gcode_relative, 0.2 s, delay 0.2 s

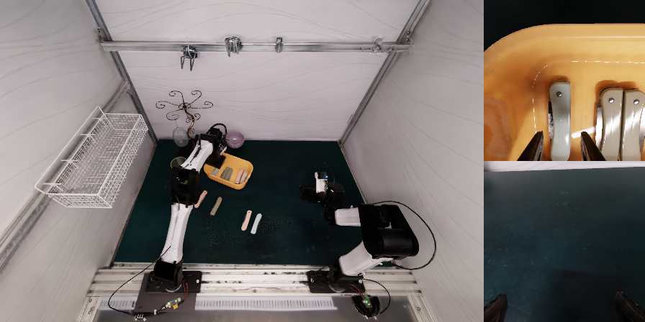R 386 -284 60, 85 17 -50, 14 -99 -10, 94. L 531 185 45, 21 -4 -98, -41 -91 -5, 35. Camera -121 56 872, 64 -1 -77, 0 -100 1

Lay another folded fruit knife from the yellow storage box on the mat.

T2 G91 G1 X-0.3 Y-0.4 Z0.6 A0.0 B0.0 C0.0 S35.5
